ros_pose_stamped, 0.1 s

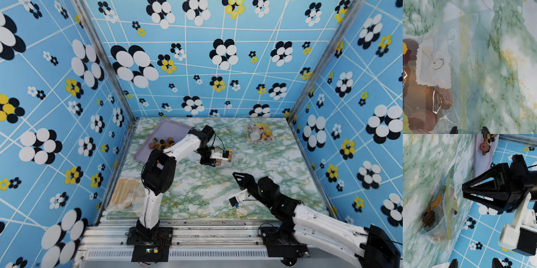R 225 -96 149, 74 58 -36, 13 40 91, 29. L 326 3 86, -12 -45 -89, -98 20 3, 20. Camera -117 67 886, 63 0 -77, 0 -100 -1
right_pose: {position: {x: 0.2249, y: -0.0956, z: 0.1487}, orientation: {x: 0.270, y: 0.778, z: 0.477, w: 0.307}}
right_gripper: {position: 0.0285}
left_pose: {position: {x: 0.3262, y: 0.0026, z: 0.0859}, orientation: {x: 0.618, y: -0.749, z: 0.139, w: 0.194}}
left_gripper: {position: 0.0200}

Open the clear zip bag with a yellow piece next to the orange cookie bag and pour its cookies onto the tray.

right_pose: {position: {x: 0.2248, y: -0.0957, z: 0.1483}, orientation: {x: 0.270, y: 0.778, z: 0.477, w: 0.307}}
right_gripper: {position: 0.0279}
left_pose: {position: {x: 0.3290, y: -0.0038, z: 0.0740}, orientation: {x: 0.616, y: -0.752, z: 0.142, w: 0.186}}
left_gripper: {position: 0.0212}
